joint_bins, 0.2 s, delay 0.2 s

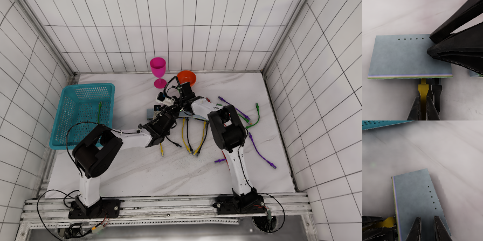R joints 25 135 94 -9 -40 -39, 461 29 38, 16 78 -60, 98 -20 0, 15. L joints -44 117 65 -3 -32 -36, 391 46 20, 70 4 -71, 4 -100 -1, 6. Camera -81 -39 915, 48 -2 -88, -3 -100 1

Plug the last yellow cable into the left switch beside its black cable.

128 128 128 128 128 128 42 127 128 128 129 125 126 56
